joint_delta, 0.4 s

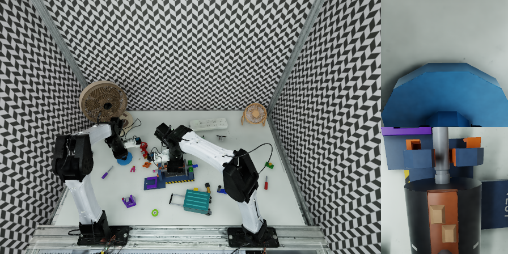R joints 49 114 103 -66 -3 -47, 276 30 136, 8 18 -98, 99 11 10, 91. L joints 2 117 80 -53 -1 62, 373 318 29, 0 1 -100, -87 -50 0, 26. Camera -114 -60 871, 64 1 -77, 1 -100 -1

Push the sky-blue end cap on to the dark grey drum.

R500503492492512492501 L500500500500500500487
